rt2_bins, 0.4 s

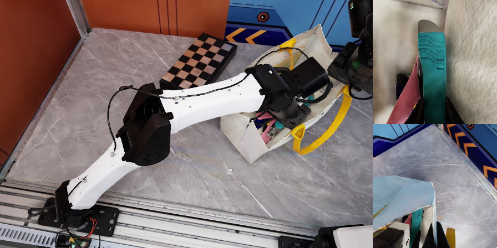R 331 -299 280, 53 -31 -79, -55 -83 -5, 4. L 324 -210 134, 43 -43 -80, -68 -74 3, 27. Camera -120 3 687, 55 9 -83, 16 -99 0

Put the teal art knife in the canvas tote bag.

0 128 128 128 128 128 128 255 128 128 127 128 128 128 254
